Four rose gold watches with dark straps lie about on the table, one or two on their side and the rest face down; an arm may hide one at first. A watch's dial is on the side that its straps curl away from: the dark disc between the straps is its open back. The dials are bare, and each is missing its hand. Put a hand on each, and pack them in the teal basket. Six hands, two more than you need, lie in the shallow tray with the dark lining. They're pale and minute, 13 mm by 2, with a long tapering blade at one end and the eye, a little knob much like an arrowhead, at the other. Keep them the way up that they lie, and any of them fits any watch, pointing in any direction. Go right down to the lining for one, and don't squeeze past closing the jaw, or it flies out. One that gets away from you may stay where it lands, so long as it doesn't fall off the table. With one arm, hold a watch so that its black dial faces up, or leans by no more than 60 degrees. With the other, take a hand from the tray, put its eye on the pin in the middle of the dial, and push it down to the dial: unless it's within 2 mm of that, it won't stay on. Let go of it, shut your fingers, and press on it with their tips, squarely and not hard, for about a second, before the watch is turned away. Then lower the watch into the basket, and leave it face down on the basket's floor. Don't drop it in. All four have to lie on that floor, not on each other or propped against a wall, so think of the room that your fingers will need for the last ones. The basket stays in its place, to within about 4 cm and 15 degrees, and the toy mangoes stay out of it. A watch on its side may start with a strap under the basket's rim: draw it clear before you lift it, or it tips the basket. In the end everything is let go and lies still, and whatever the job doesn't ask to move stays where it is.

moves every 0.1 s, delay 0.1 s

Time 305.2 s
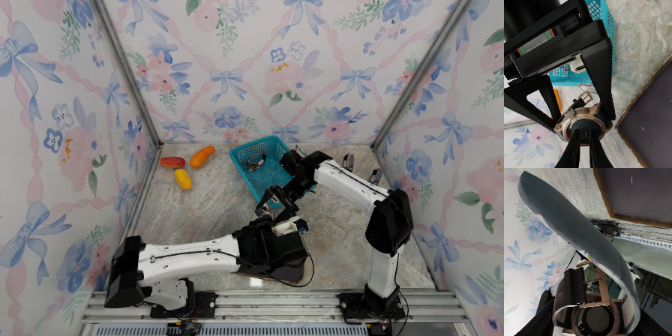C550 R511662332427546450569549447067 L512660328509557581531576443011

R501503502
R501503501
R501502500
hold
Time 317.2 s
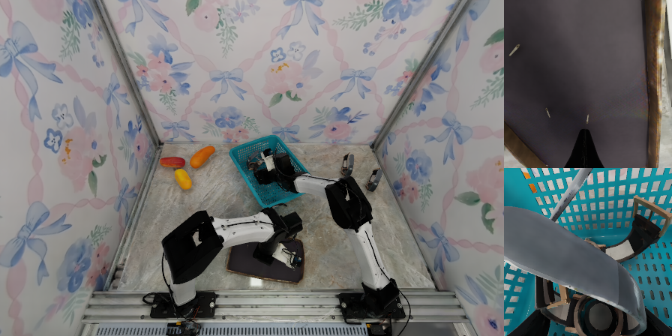C550 R515712415453562562585514551089 L514707316499600500455499411000

R496489499
R494488498
R494488498
R497479493
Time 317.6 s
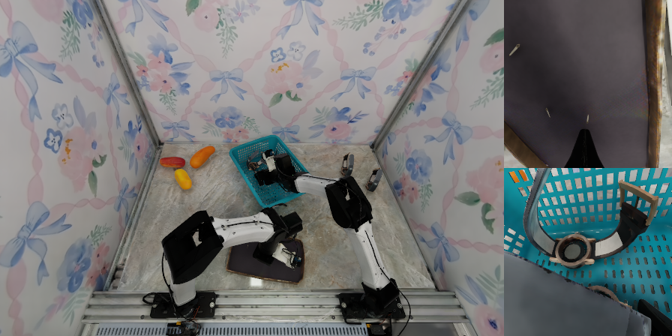C550 R516712415454562563586513550090 L514707316499600500455499411000

R500470488500498502500
R507449480
R510428474501497503500
R503429482503497504500
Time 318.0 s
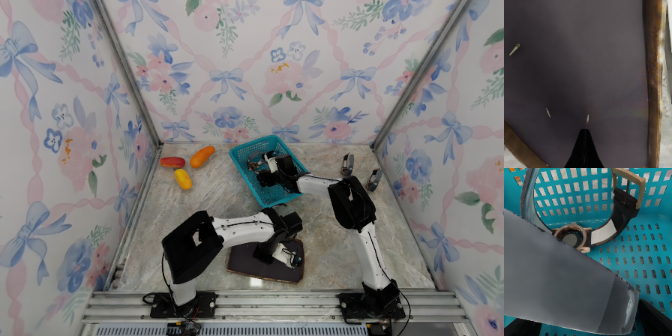C550 R522711409458569559587513548090 L514707316499600500455499411000

R499411485507496507500
R492423493509496508500
R497417485508496507500
R493429490508496507500
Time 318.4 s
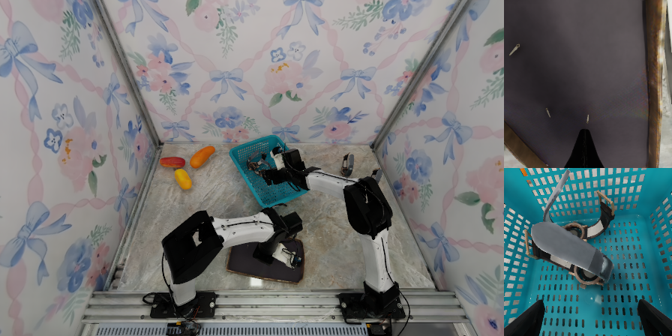C550 R525698405458569559587513547090 L514707316499600500455499411000

R505423482507498506500
R514416478507501506500
R511426481507500506500
R514429485508502506500
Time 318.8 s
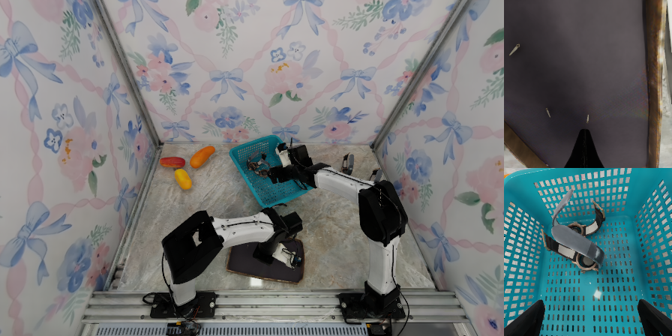C550 R532687399461571559589512544090 L514707316499600500455499411000

R516439485507502505500
R522447479504504503500
R515450484505502503500
R517449486506503504500
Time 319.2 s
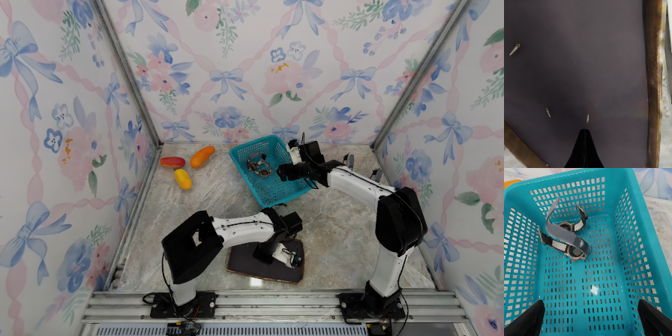C550 R541680395467573560592511537090 L514707316499600500455499411000

R521452486506503504500
R529455483504504503500
R521456488506503504500
R521458490506502504500
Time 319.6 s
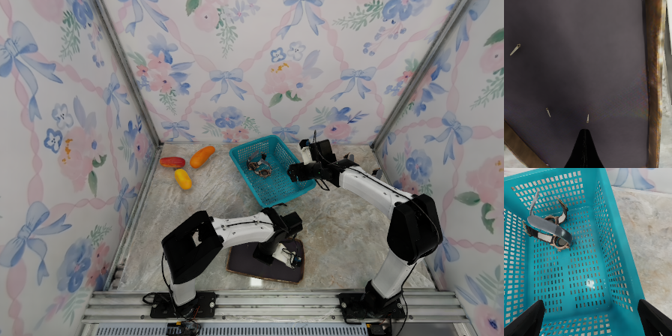C550 R552677391474576560595509530090 L514706316499600500455499411000

R522464490506502504500
R529468489505503504500
R521466492506501504500
R519466494507501504500
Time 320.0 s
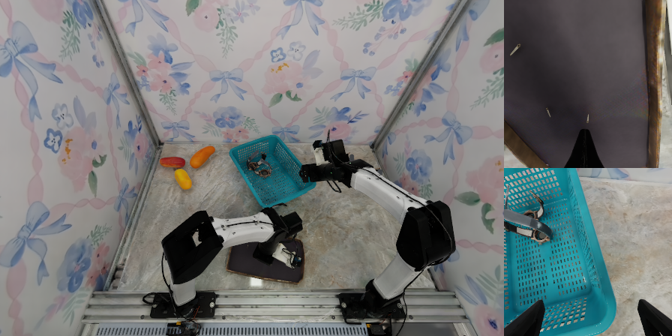C550 R565677388481579558598508520090 L514706316499600500455499411000

R519468495507500504500
R525472493507500503500
R518471496507499503500
R518471497508499504500
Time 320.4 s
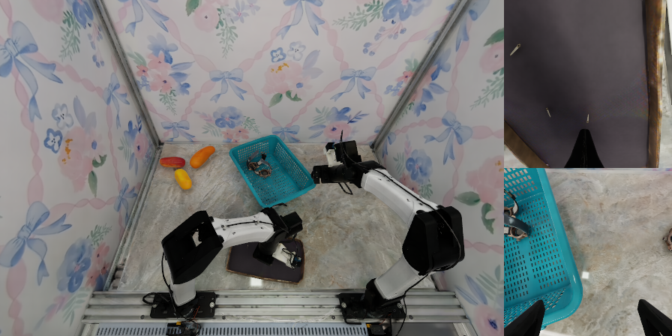C550 R577679386488582556599506512090 L514706316499600500455499411000

R518472499508498504500
R524474497508499503500
R517472500508498503500
R516472500509498503500
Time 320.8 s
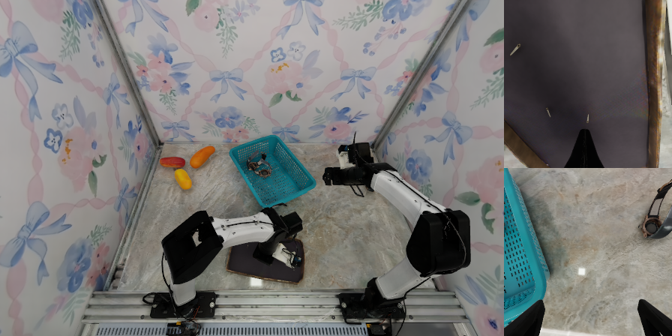C550 R589681384493584554600505505090 L514706316499600500455499411000

R517474501509497503500
R522476500508498502500
R516474502509498502500
R516474503509498502500
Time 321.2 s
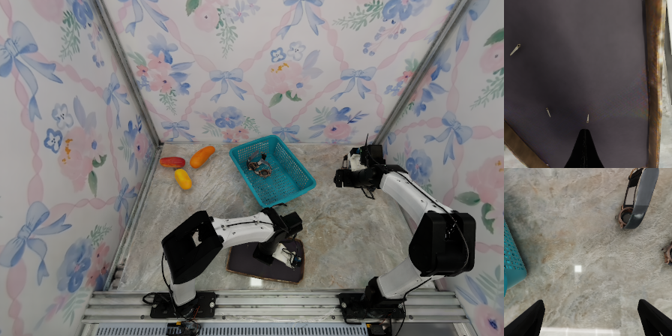C550 R601683383498586552600504498090 L514706316499600500455499411000

R517477503509498502500
R524479503508498501500
R517478504509498501500
R516480506508497501500
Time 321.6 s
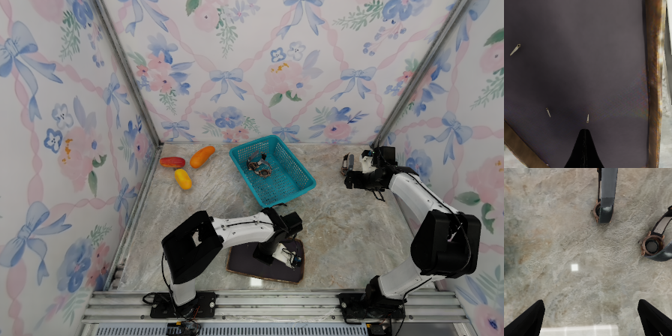C550 R612684381502586550600503491090 L514706316499600500455499411000

R518484507508498501500
R524488507507499501500
R518488509507498501500
R517492513506498500500
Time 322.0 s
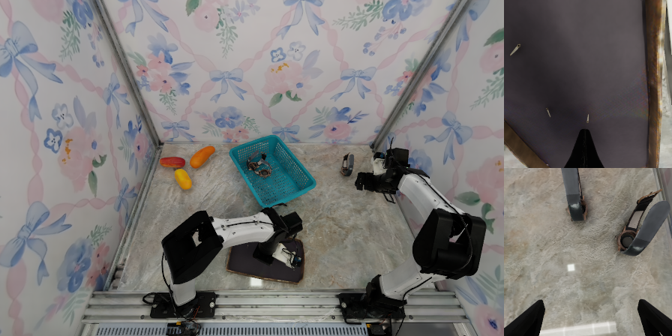C550 R623686379506588548599501485090 L514706316499600500455499411000

R518494518507498500500
R524495522507499499500
R520487524510499499500
R515485535512499498500
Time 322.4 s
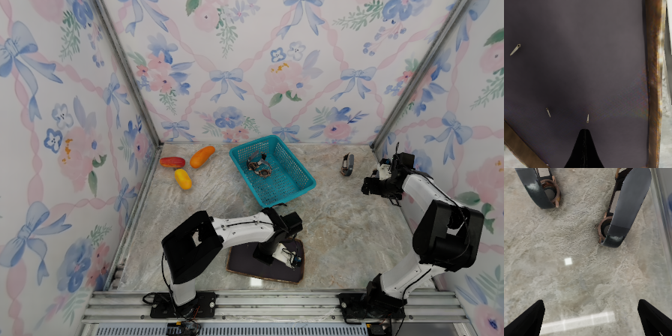C550 R631695377507591540598501480090 L514706316499600500455499411000

R511486545513499497500
R513492553512499497500
R509490546512499498500
R504489543513499498500
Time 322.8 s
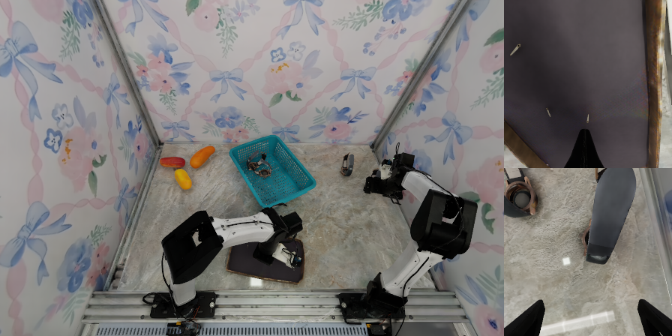C550 R636702384509592538597500478090 L514706316499600500455499411000

R499485542514499498500
R498484544514499498500
R498484543514498498500
R495481540514497498500
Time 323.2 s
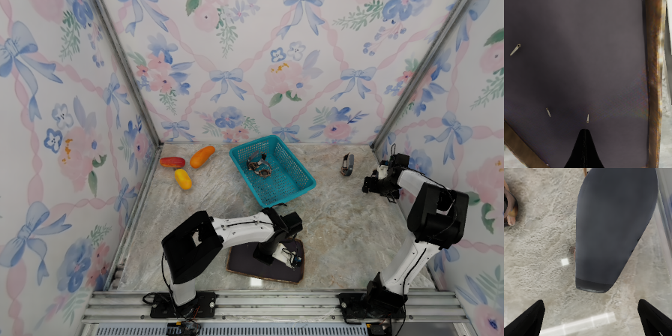C550 R638708388511592537597499475090 L514706316499600500455499411000

R494478537514497498500
R494477535514497498500
R494477535514497499500
R494478534513497499500
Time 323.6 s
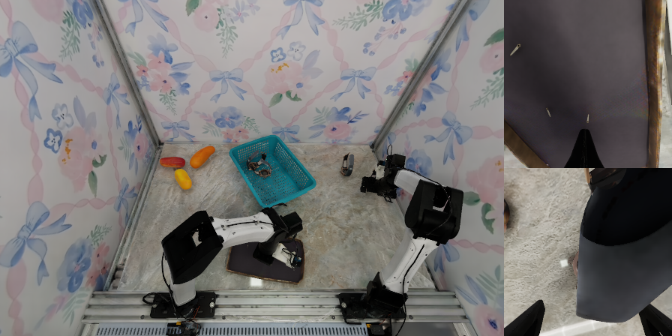C550 R638710390512592538597498474090 L514706316499600500455499411000

R494478534513496499500
R493479533513496499500
R493476532513496499500
R492474531513496499500
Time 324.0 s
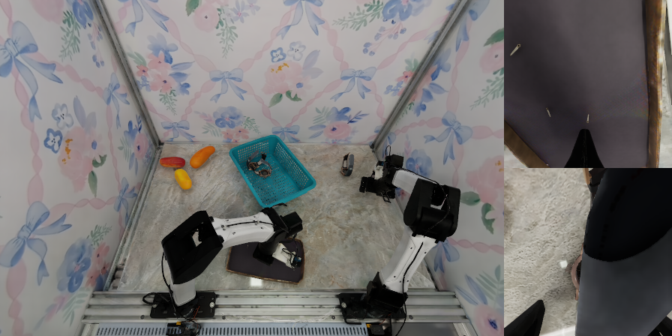C550 R638713391512592538596498474090 L514706316499600500455499411000

R492472529513496499500
R493471529513496499500
R493471529513496499500
R492471528513496500500
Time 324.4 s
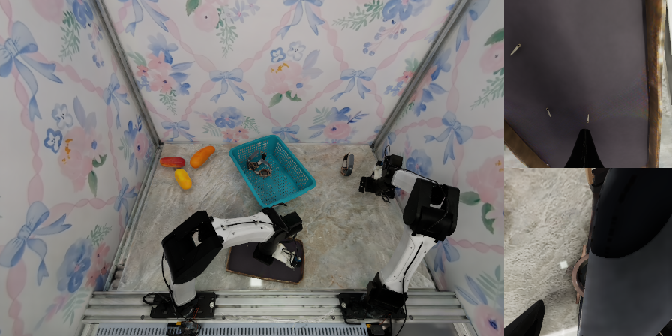C550 R638712392513591539596498474090 L514706316499600500455499411000

R493473525512496500500
R495479518509497500500
R497484510506498500500
R499488504503499500500
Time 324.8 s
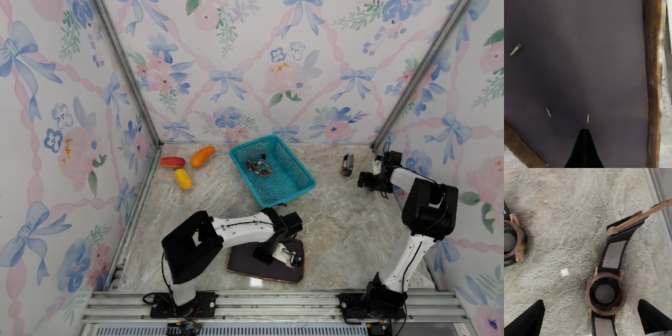C550 R637709398512588546597499476090 L514706316499600500455499411000

R499490502
R500491501
R500494500
R499498498
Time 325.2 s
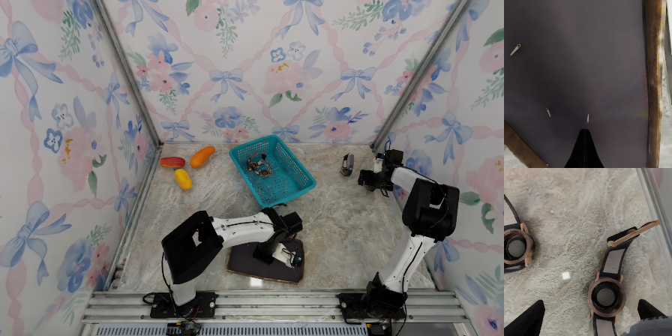C550 R637706399512586549597500477090 L514706316499600500455499411000

R499502497
R499504497
R500504497
R500503497
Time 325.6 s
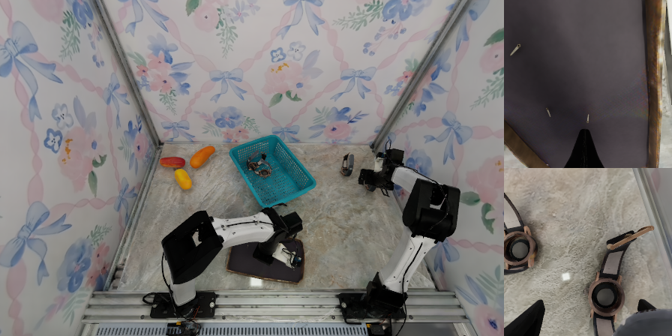C550 R637705399512587549597500477090 L514706316499600500455499411000

R500503497
R500502498
R500502499
R500502499
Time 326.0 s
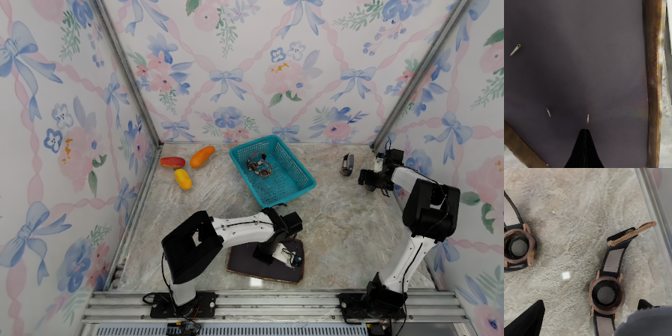C550 R636706399512587548597500477090 L514706316499600500455499411000

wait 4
R507506503500508500495 L499505499500502500519
R512510505500514500495 L499509499500503500519
R512511506500514500490 L499509499500503500512
R512517505500511500490 L498511498
R509522503499507500492 L496512497
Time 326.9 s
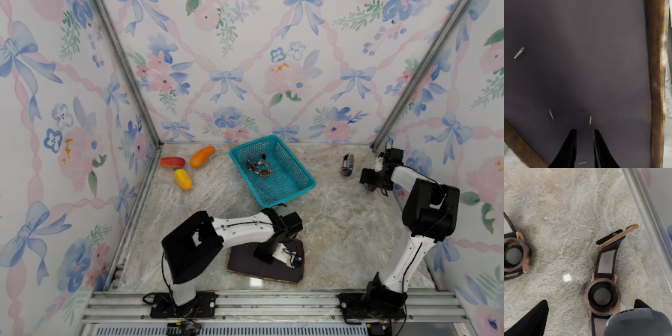C550 R638705399516587547595500468078 L515707316500600501454501411018

R508523502499504500500 L496512497
R508523501499503500500 L496511497
R507522500 L496510497
R506524499 L496510497
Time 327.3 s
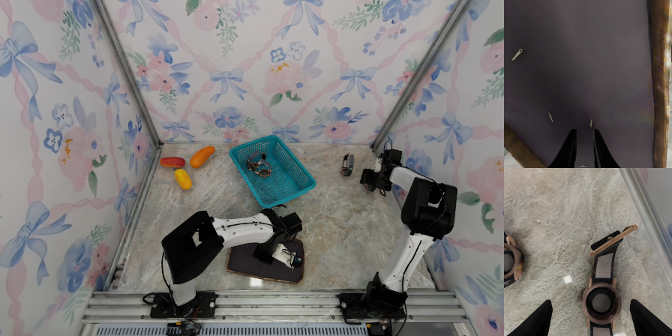C550 R639707401517586548594500466075 L515708316501600501453501412018

R506525498 L495511497499501502500
R505527496 L495513497498501503500
R506527496498502500500 L495514496498501503500
R505524495498502500500 L495513496498501503500
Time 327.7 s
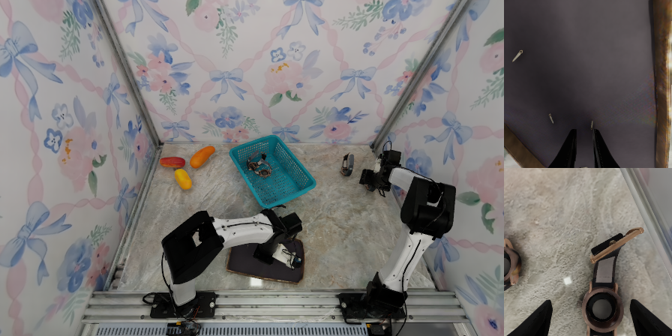C550 R639709401517586548594500466075 L515708316502600501453502412018

R505522496498502500500 L495513496498501503500
R506520496498502500500 L494513496498501503500
R506519496497502501500 L494513496498501503500
R505519495497502501500 L494513496498501503500
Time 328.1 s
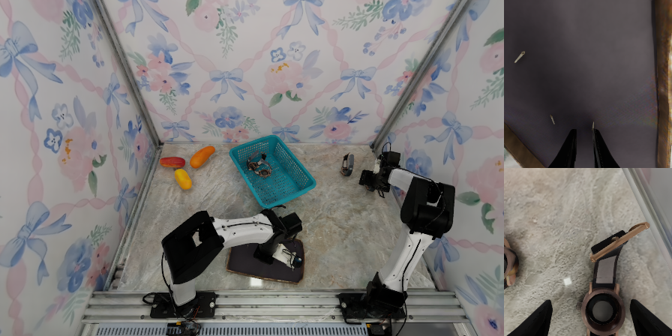C550 R639710401517586549594500466075 L515708317502600501453502412018

R505520495497502501500 L494512496498501503500
R504516496497502500500 L495510497498501503500
R503510497 L497507498
R502503499 L499504499
